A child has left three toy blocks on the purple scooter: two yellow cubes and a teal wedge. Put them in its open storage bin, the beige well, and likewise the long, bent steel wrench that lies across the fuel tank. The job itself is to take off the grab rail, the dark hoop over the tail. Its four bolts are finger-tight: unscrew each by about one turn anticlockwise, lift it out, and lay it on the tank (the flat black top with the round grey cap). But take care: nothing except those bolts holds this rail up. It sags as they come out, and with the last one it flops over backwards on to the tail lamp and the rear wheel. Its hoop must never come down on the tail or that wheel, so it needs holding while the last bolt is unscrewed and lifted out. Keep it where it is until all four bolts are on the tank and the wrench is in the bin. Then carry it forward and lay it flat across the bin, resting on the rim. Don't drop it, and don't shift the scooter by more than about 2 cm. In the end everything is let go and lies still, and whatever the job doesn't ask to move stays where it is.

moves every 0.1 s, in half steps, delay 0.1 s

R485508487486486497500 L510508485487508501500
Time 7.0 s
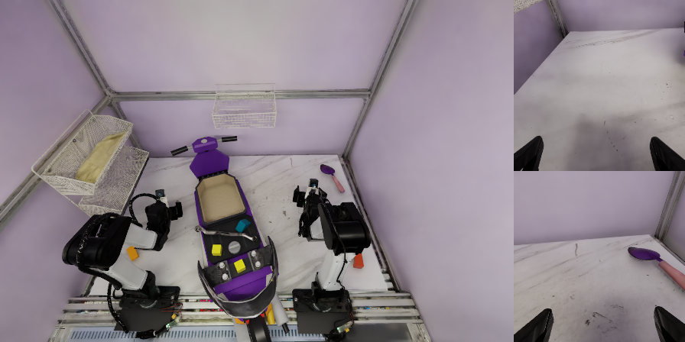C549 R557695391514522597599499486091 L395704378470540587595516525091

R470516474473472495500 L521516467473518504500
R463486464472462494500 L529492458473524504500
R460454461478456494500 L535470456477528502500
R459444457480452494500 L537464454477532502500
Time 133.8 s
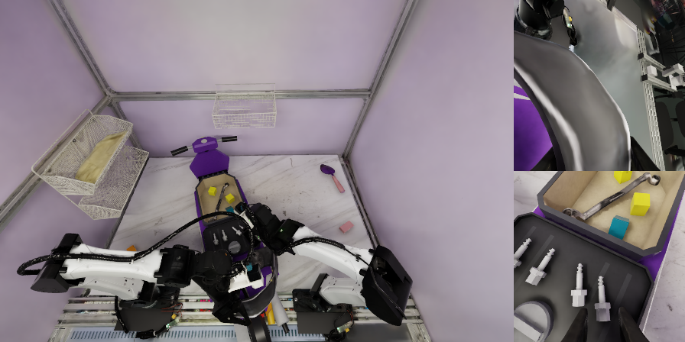C549 R486686339449573546567500574029 L493672268568557455498439420049

R496492504
R499494501
hold
hold
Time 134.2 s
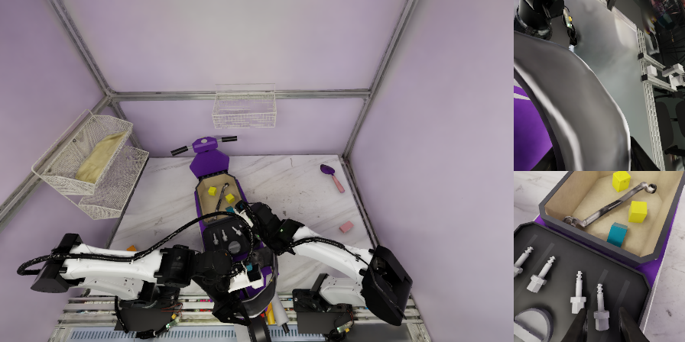C549 R486685339448571547567500574029 L493672268568557455498439420049

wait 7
R523496489490510487500
R544492480481522477500
R557468473477534473500
R562446472475546471500
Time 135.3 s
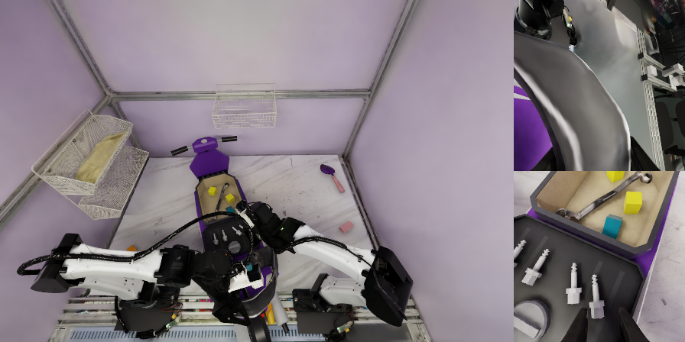C549 R490683339457577547573499569029 L493672268568557455498439420049

R572454457471552467500
R585472447467558460500 L500498500501498501490
R599498436460564452500 L500496500
R605508431457568449500 L500496500504498502490
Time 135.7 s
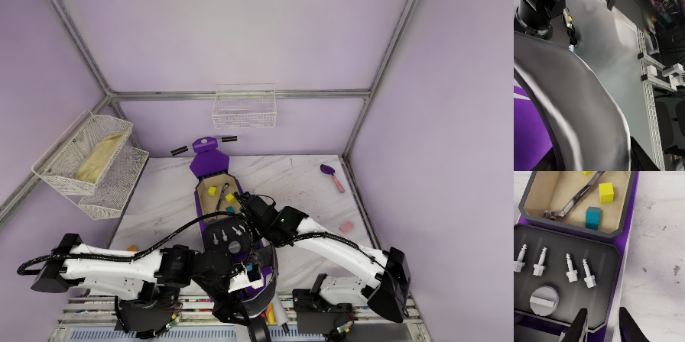C549 R496673333476586545586498550029 L493672268568557455497440420049

R601506415457574449505 L500494503
R596504403459580451505 L503492506
R566514404466564455500 L504492507
R545524411474548461500 L505490509
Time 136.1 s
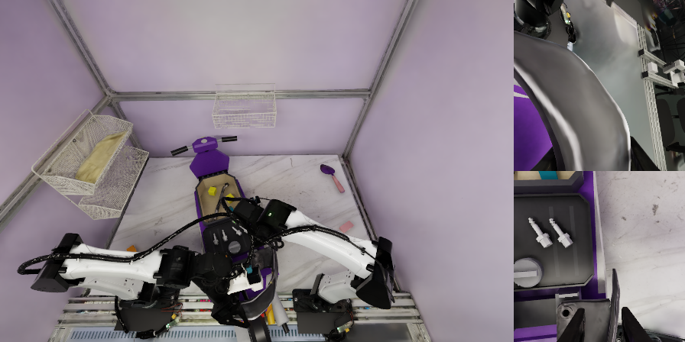C549 R505673322504595530597489522033 L492672267567558454497440420049

R540534437481530468500 L505490509
R542538460487520474500 L505492509
R542530477491514479500 L507492510
R534522481492508480500 L507492510
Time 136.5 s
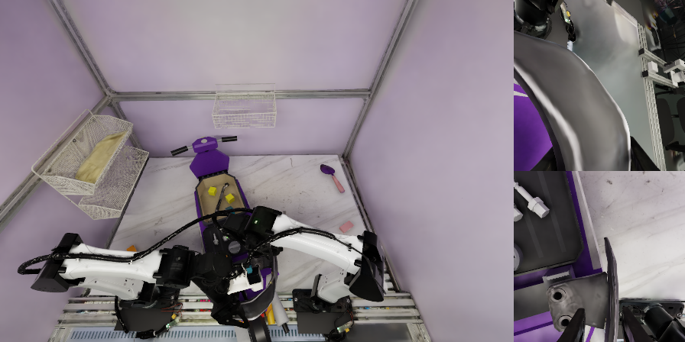C549 R507678315515596523597482513033 L492672267567559454497440420049

R524508485493504484500 L505494509
R523506486495504486500 L504496507
R523506486495502486500 L503498506
R523506486493502484500 L503496503
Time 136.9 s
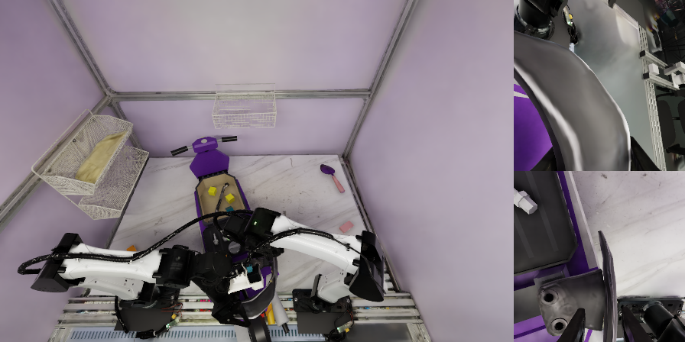C549 R508678315516596523598481511033 L493672268567559456499441419049

R523506489495502486500 L501496501
R517506492495502489500
R510504493496500493500
R506504497 L501496499
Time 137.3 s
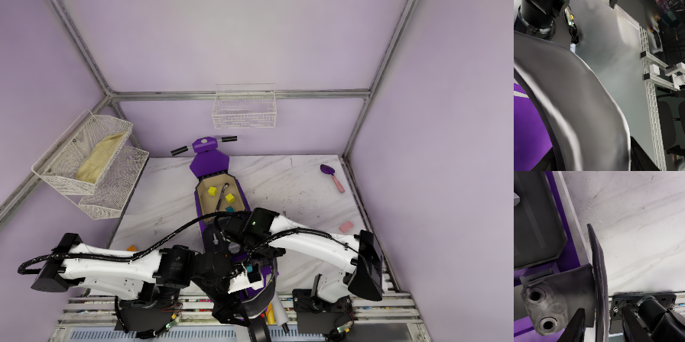C549 R510678314521596521597477511033 L493672268567559456499441419049

hold
hold
hold
hold
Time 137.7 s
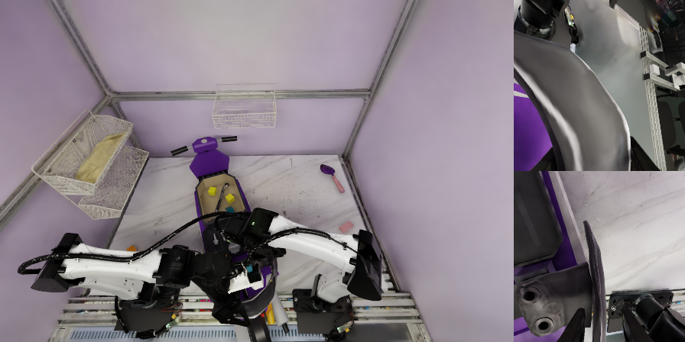C549 R511679314522596520596476511033 L493672268568559456499441419049

hold
hold
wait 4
R497506503503500503500
R496514507506498503500
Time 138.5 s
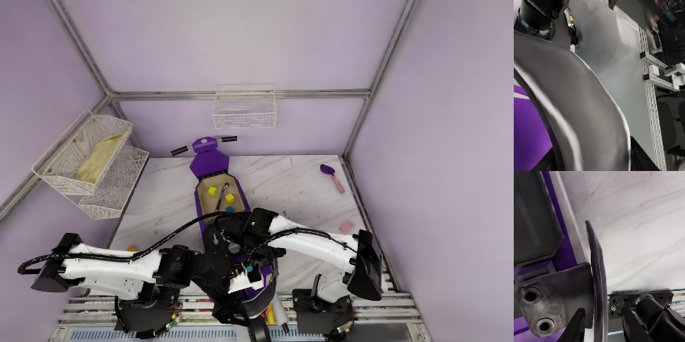C549 R511679314522596520596475511033 L493671268568559456499441419049

R498522510506500503500
R498524513507500504500
R498520516506500506500
R495512515507500507500
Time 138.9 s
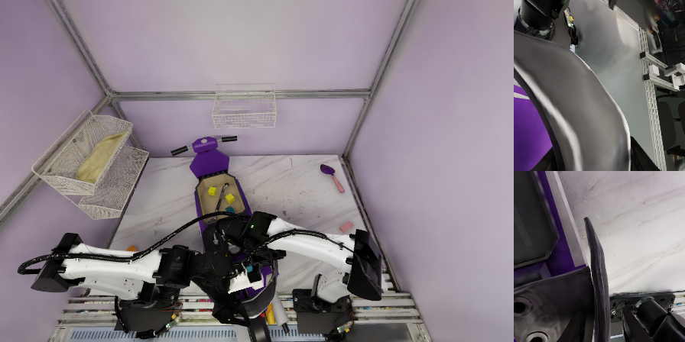C549 R512684313524595519596474512033 L493671268568559456499441419049

R495502515507500507500
R498498513508500506500
R500496511507502504500
R500496511507502504500
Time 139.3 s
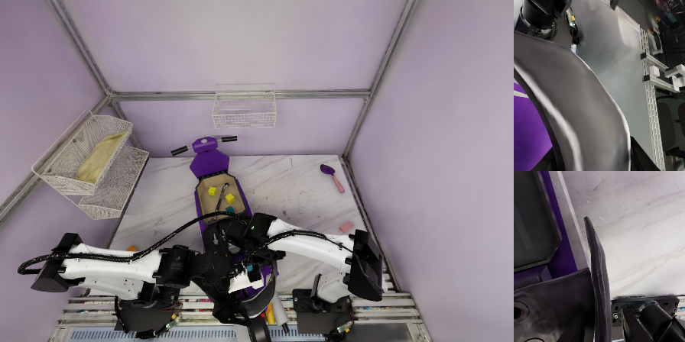C549 R511685314522596520596475513033 L493672268568559456500440420049

R500496511506502503500
R500496511506502503494
R500496511506502503494
R501496510506502503500
R503496506
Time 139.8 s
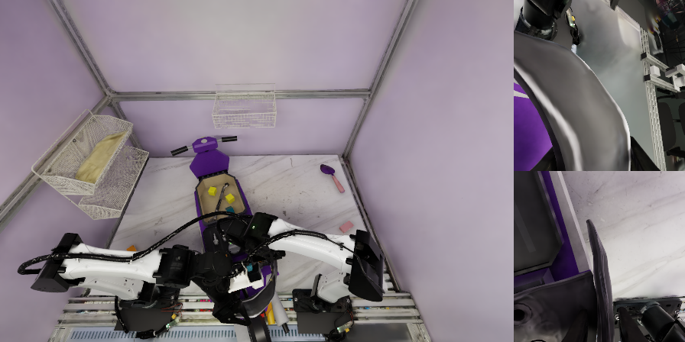C549 R511685315520596521597477512028 L493672268568559457500441419049

R503496503
hold
R500498500501500499495
R500500500500498500495
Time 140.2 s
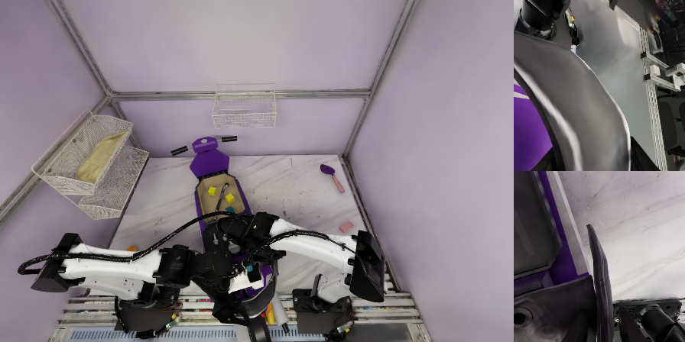C549 R511684315521595522597477511026 L493671268568559456499441419049

hold
hold
hold
hold
R500500497500500500477
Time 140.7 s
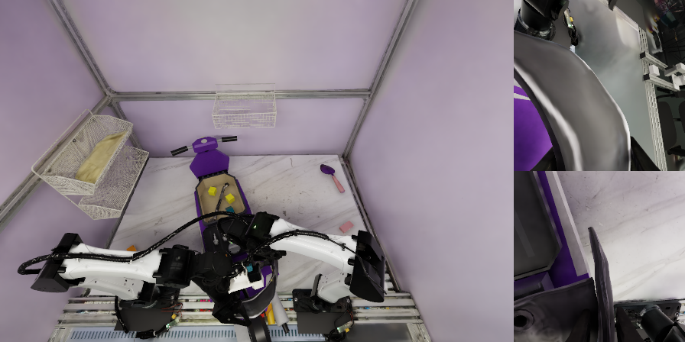C549 R511684315521595523597477511023 L493671268568559456498441419049

R499500499500500500477
R497500497499500501488
R496500498499500501488
R496500498499500501488
R496500498
R496500498
R496500498
R496500498
R496500498
R496500498
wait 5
R500480508508500500490 L490504507512500510490
R504460518517500500490 L480506514522502518490
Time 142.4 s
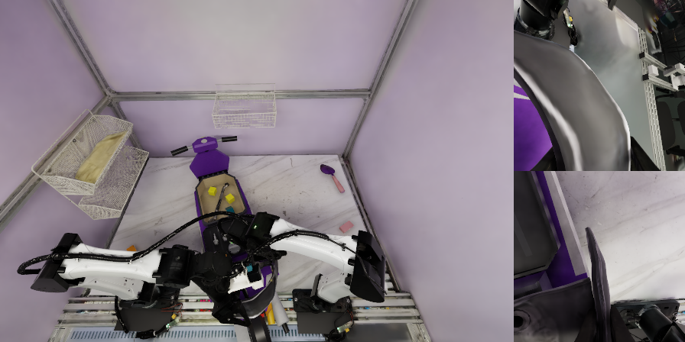C549 R511684315521595523596476512014 L493671268568559456499441420049

R489436538528496506490 L477492522531506518490
R480422555536494512490 L475484529538512514490
R471430583538496511490 L467496556539514512490
R468444605538496511490 L461510581541514511490
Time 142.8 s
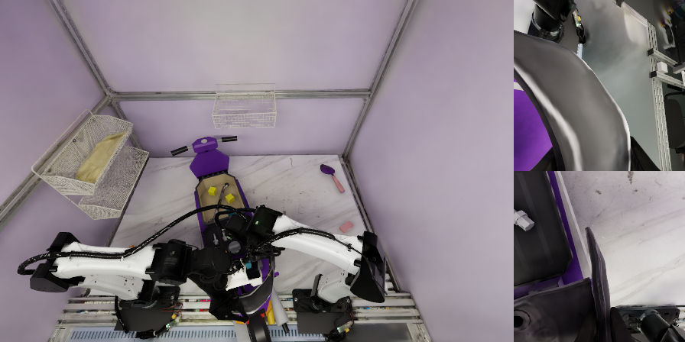C549 R508675321515593533598481510014 L490666272564568463503450413049

R459454628538496508490 L456520602539516509490
R451460637538496511490 L452524612538516511490
R446462637536496512490 L449522615538516511490
R444464636535496511490 L449520615537516509490
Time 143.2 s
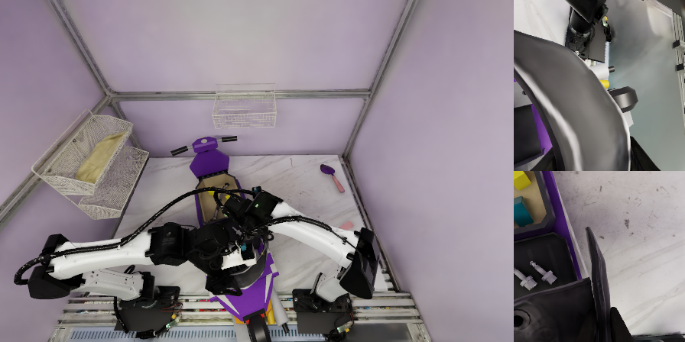C549 R502669340511588547598484507014 L484667290561575474504464407049

R449470635532496511490 L453520613534516509490
R453474633530498508490 L457520615531516506490
R456484630525498506490 L463524615528518506490
R457490629524498505490 L463526615525518503490
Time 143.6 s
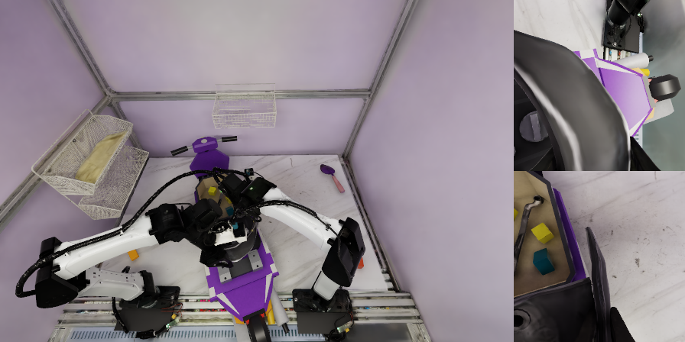C549 R494667359507582557599488506014 L477670310558580484506476403049

R460502626520500503490 L463528615523518503490
R460508623517500503490 L463532615520516503490
R462514622514500503490 L466532615517514503490
R463518621513500502490 L466532615514512503490
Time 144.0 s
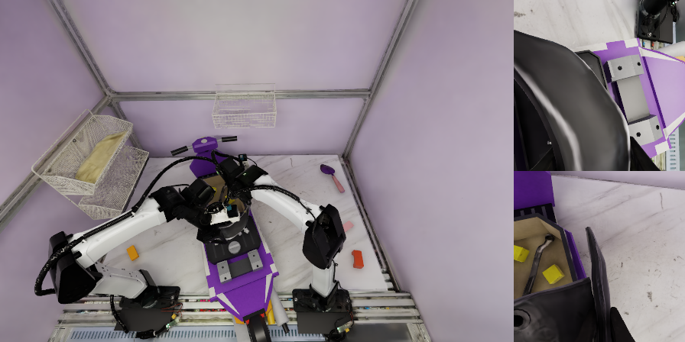C549 R488668378505577563599490505014 L470674330556582490507484402049

R469520607511502503490 L473532603513510502490
R471522594510502502490 L478532590511510500490
R480528569508504500490 L484534565508508500490
R487532556508504500490 L492536552506508500490
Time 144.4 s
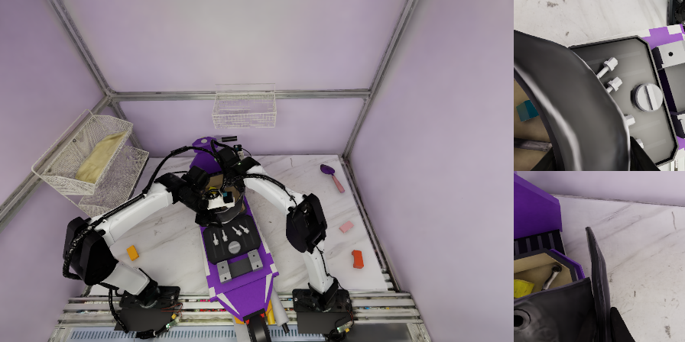C549 R482671394503575566600492505014 L464680345554584494507488401049

R498532538506504500490 L496534534504508499490
R501530530504504496490 L499532525503506500490
R502522520503504497490 L502522514501506499490
R502518514 L503518509501506499490
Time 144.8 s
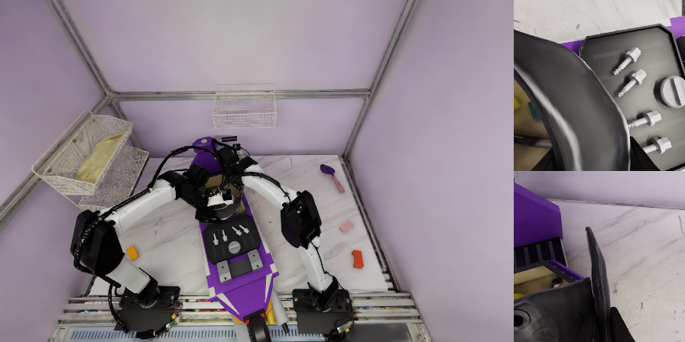C549 R481675397503574567600492504014 L463683349553585494507489401049

R504514510 L504514504500506497490
R504512510 L506512503500506497490
R504512510 L506512503500506497490
R505512509 L506512503500506497490
R507510507 L507510502500506497490
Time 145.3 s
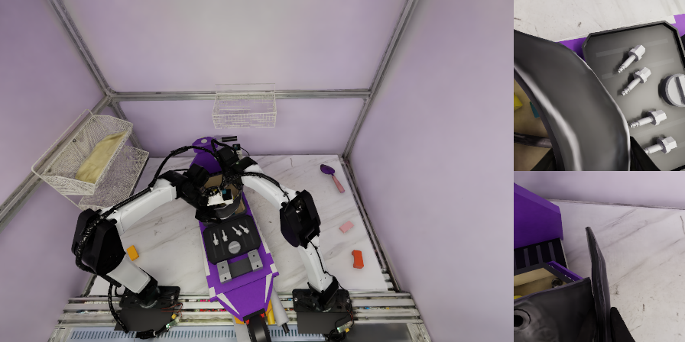C549 R481676398503574567600493504014 L463684350553585494507489401049

R506506503 L507506499
R506504500 L506502497
R504504499 L506500494
R504504499 L504500493
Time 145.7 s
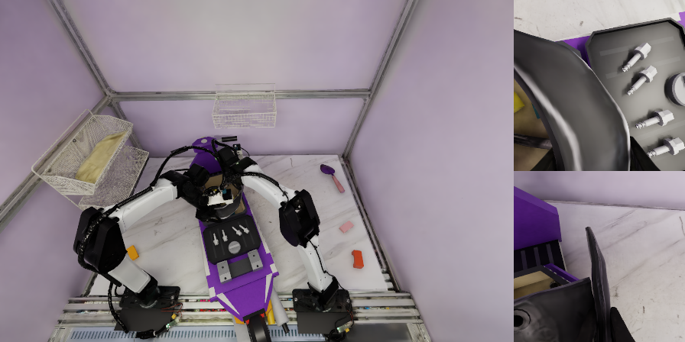C549 R481676399504573568600492503014 L463685351553585495506490401049

R503504497 L504500493
R501504499 L503500492
R501504499 L502498493
R501504499 L502498493
